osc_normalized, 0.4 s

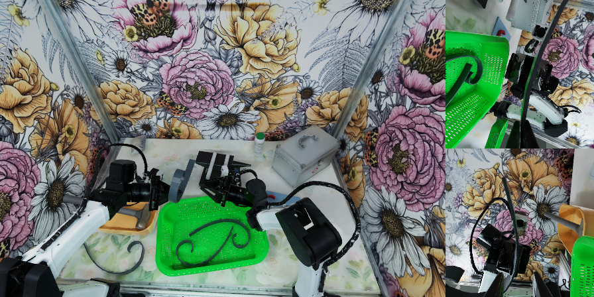R 327 20 212, 22 97 12, -1 12 -99, 28. L 283 104 234, 21 -93 -30, 31 -24 92, 4. Camera -117 -58 877, 68 2 -73, 2 -100 -1

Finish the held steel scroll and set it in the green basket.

[-0.004, 0.000, 0.002, -0.002, -0.008, 0.001, 0.38, 0.000, 0.000, 0.000, -0.004, -0.005, -0.003, 1.00]
